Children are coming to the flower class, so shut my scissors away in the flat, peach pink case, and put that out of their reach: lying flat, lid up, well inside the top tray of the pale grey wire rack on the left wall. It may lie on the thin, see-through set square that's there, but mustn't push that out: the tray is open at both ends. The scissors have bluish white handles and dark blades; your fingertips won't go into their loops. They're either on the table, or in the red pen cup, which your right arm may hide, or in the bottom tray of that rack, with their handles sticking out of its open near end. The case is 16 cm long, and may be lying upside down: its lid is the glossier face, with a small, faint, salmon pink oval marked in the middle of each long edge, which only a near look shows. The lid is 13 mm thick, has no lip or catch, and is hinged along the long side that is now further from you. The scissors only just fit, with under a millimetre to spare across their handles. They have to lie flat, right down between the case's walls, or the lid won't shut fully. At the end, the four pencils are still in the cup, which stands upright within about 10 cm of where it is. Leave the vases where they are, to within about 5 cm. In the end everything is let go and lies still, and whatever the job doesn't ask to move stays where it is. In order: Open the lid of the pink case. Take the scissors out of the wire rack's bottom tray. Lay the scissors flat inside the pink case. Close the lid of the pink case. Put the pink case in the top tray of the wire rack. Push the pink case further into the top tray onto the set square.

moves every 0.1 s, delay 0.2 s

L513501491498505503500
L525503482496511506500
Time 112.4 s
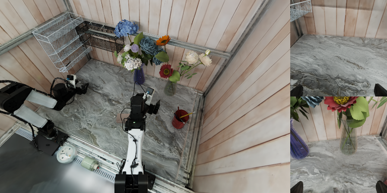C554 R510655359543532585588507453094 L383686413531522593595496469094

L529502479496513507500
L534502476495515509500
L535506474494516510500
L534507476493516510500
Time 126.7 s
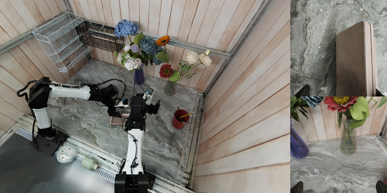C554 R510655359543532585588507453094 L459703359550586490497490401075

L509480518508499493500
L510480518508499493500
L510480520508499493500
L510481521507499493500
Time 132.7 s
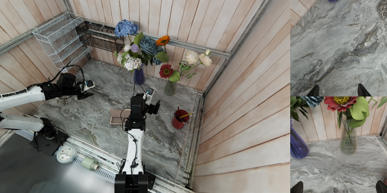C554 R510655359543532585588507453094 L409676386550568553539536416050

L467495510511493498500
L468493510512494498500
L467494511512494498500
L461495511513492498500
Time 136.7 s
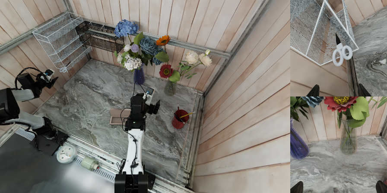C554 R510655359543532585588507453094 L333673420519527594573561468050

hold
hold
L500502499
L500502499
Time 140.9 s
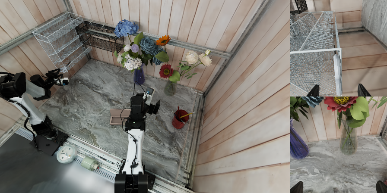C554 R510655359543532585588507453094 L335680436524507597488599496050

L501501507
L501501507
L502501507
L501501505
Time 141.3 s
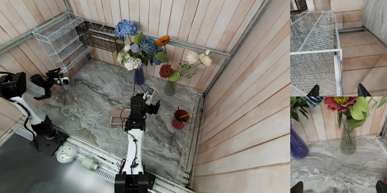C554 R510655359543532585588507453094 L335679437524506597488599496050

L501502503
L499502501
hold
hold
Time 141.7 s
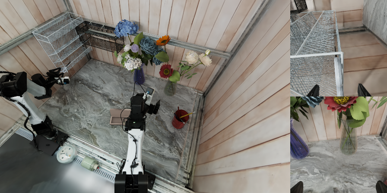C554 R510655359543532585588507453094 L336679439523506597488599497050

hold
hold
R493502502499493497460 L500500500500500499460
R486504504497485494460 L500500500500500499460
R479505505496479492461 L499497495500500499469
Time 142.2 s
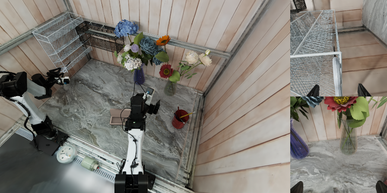C554 R510655359543532585588507453094 L336680439523507597488599496050

R475505505496475490481 L498493491500500499489
R474503505497473490490 L495495480497499500493
R473502505497472489500 L492494471496498500494
R471502506497472489500 L490494462496498500494
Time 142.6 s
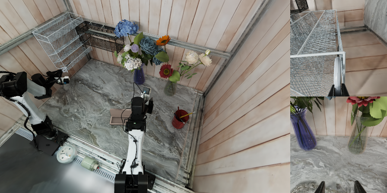C554 R505658360529535589595499469037 L336679438523506597488599497007

R470503505497471489500 L488494460497498501494
R470504505497471489500 L489494459497498502494
R471506505496471489500 L490493460497499503494
R470507506495471490500 L491492460497500503494
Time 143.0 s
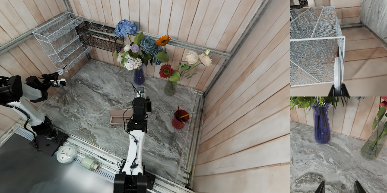C554 R499659362510536593599490494036 L332677428519510598489599492007

R470505506495471490500 L492494459497500503494
R470502505496471490500 L503498460496503502494
R470503504496471490500 L514501460495506502494
R473504502496473491500 L530504467495510502494
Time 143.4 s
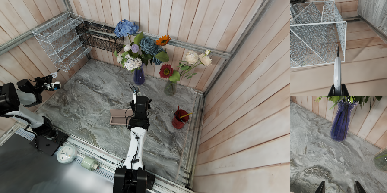C554 R492661364489541591596481520036 L327674417515512598487599490007

R476505501496476492500 L540506471496513502494
R479505499496479493500 L546509475495515501494
R483504498497484495500 L538509481496512501494
R484503498497484495500 L538507482497512501494
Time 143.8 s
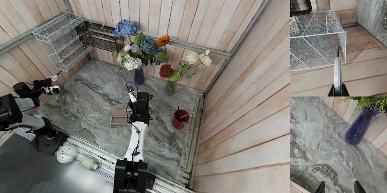C554 R485662365473546585587474542036 L334672408521514597484598489007

R483504499496483495500 L539507480497512501494
R482504500496482494500 L545507478497514502494
R485504499497485496500 L534506481497511502494
R485505497496485496500 L533508482497511502494
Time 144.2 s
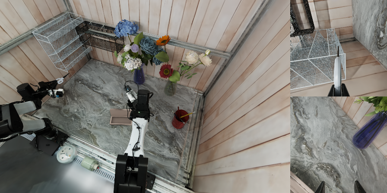C554 R482663366464549579579471554036 L346672403533517593482598489007

R483505497496484496500 L535510481496511502494
R481504499496482495500 L543509478496513502494
R483504497496484497500 L532508482497509502494
R481505496496484497500 L529509483497508502494
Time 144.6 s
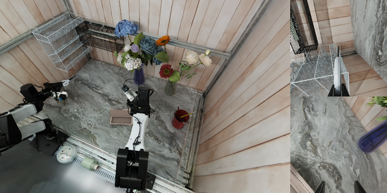C554 R480664367459553574572468562036 L356672399542518589479597490007

R480506495495483496500 L530512482496508503494
R478506496495481496500 L538510479497510503494
R482505495495484497500 L527508484498507503494
R483507494495484497500 L526509485498506503494
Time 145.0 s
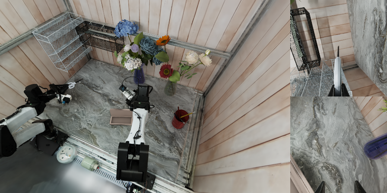C554 R476665368452557567560466572036 L370671394555520581476597492007

R481507493494483497500 L527510485498506503494
R479506494494481496500 L536507481499509503494
R482506493495484498500 L525506486499506503494
R482507491494484498500 L523504488499505503494
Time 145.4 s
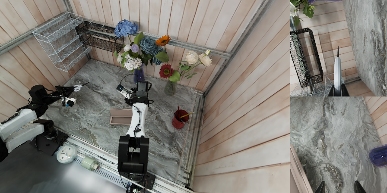C554 R472666369447562559548465580036 L382672388563523574472596494007

R482508491494483497500 L526503488500506503494
R479507493494482497500 L535499485501509502494
R482506492494485498500 L526495490502506501494
R483507490493485498500 L525491493503505500494
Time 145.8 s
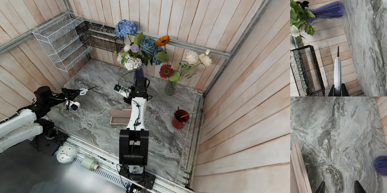C554 R469667370444566550535464587036 L392674383571527566468595495007

R482507490493484498500 L529485494505506500494
R480507492493482497500 L538483489506509499494
R483508490493484499500 L529482494506506498494
R483508488492484498500 L528482495506505497494
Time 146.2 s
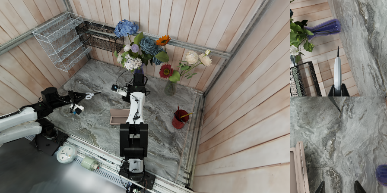C554 R465667371442570542522465591036 L403677377576533556463593496007

R483508487492484498500 L531482494506506497494
R481507489492482497500 L540479489507510497494
R484507488492485498500 L530479494506507496494
R486508487491486498500 L528479495507506496494
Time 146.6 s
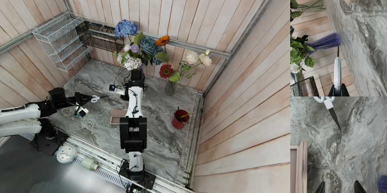C554 R462668372440574532508466594036 L413679373580537548459591499007

R487508486491487498500 L526480495507506496494
R487508487491488498500 L529481493506507496494
R488509487491489498500 L525482495506506496494
R491509486491490498500 L521481497506505495494
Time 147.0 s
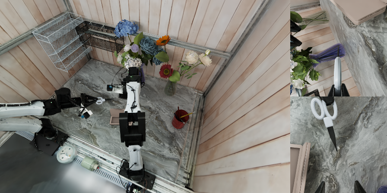C554 R458669373440576524495467594036 L423678370583538541457590503007

R493508487492492498500 L517482498506504495494
R495507487493494499500 L513482499506504495494
R493508488492492498500 L509482500505502495494
R491508489492491497500 L506482501505502495494
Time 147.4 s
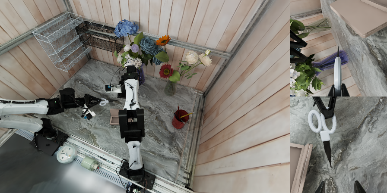C554 R456669373440578518487469594036 L428678368585538537457590506007

R489509490492489496500 L505483501505501495494
R489511487490488496500 L504484501505501495494
R491510486490489496500 L504484501505501496494
R495509485491492497500 L504484501505501496494
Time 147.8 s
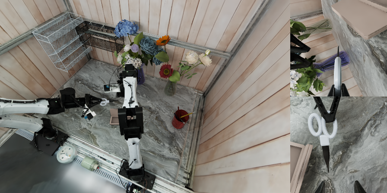C554 R453669374441580513479470593036 L429677368585538536457590507007

R497509483491495498500 L503486501504501496494
R499507484491497499500 L502489501503501496494
R498506487492497499500 L501492501502500498494
R498506488493498500500 L500495500
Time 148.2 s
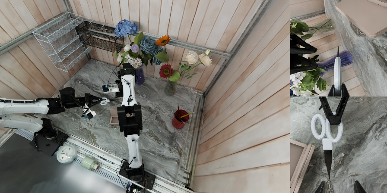C554 R452670374443582508473472592036 L430675368586535537459591510007

R498507488493498500500 L499497500
R498507488493498500500
R498506491494499500500
R499504494496499500500 L500503500
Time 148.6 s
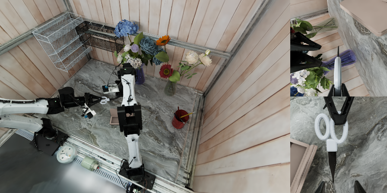C554 R452671373443582505471474592036 L431673368587532537461591511007

R499500497 L500502500
R499497500 L500503500
R499497501 L500503500
R499497501 L499503500
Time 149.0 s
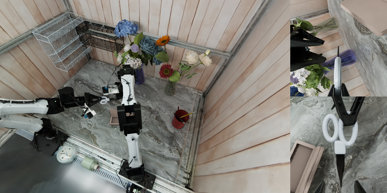C554 R452673371444583500470479593036 L431673368587532537461591512007

R499497502 L499503500
R499497502 L499503500
R499497502 L500502500
R499498501
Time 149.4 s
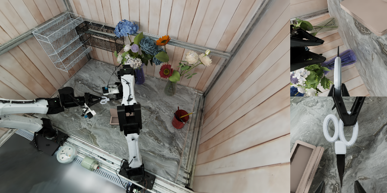C554 R452673370444583500470480593036 L431673368587532537461591511007

hold
hold
R493504499500499502500
R488508499500499503500
R485512498500499504500
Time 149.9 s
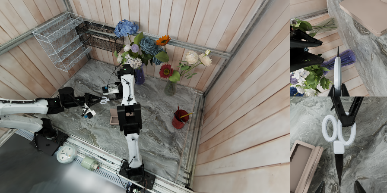C554 R452672371443582501470479593036 L430673368587533537461591511007

R489510499
R492506501
R494503503
R494504501
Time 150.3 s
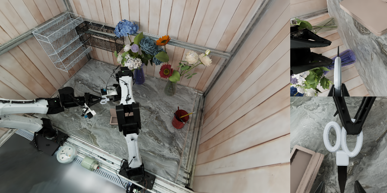C554 R448676370442581498468479592036 L430673368587533537461591511007

R494504500
R494503500
R494503500
R496501501
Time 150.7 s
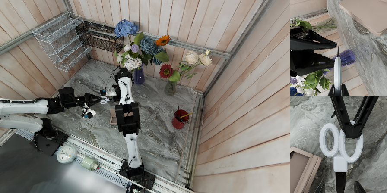C554 R446678370441581498468478592036 L430673368587533537460591511007

R498498500
R500497500
R501497499
R501496499
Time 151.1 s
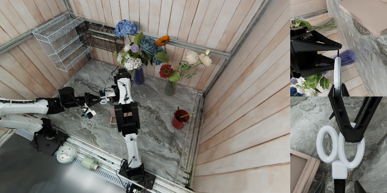C554 R444680370441581499468478592036 L430673368587533537460591511007

R501495499
R501494499
R501494500
R501494500
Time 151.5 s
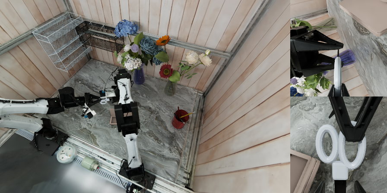C554 R444681370441581499469479593036 L430673368587533537460591511007

R501497500
hold
hold
hold
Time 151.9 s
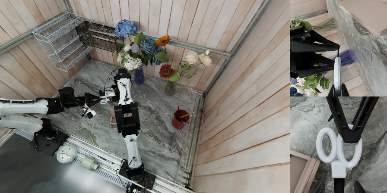C554 R444679370440580500470477593036 L430673368587533537460591511007

R501502501
R501504501
R501503501
R500503501
R500502501
R500502501
R501502501
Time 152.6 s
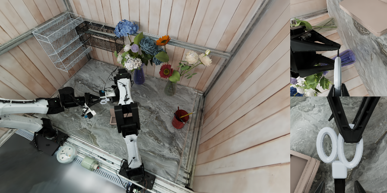C554 R444679370440580500470477593036 L430673368587533537460591511007

R501502501
R500502501
R500502500
R500502500
R500502500
R500502500
hold
R500502500
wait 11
R500501500500499500463
R500501500500499500463
R500501500500499500485
R500501500500499500488
R500501500500499500488
